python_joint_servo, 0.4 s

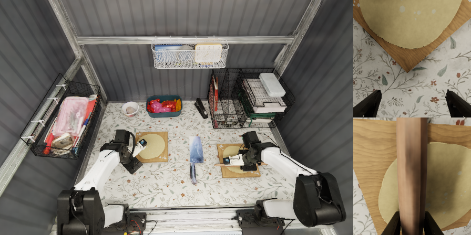R joints 6 77 42 -43 1 -84, 239 -279 47, 18 0 -98, 98 1 18, 27. L joints -3 73 47 -47 -1 44, 258 294 82, 27 -1 -96, -69 -70 -19, 88. Camera -117 65 882, 63 -1 -77, -2 -100 -1
right.servo_j([0.103, 1.341, 0.727, -0.757, 0.025, -1.470])
right.gripper.move(0.027)
left.servo_j([-0.051, 1.272, 0.816, -0.827, -0.022, 0.764])
left.gripper.move(0.088)

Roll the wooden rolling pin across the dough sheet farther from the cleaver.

right.servo_j([0.103, 1.341, 0.726, -0.756, 0.024, -1.470])
right.gripper.move(0.040)
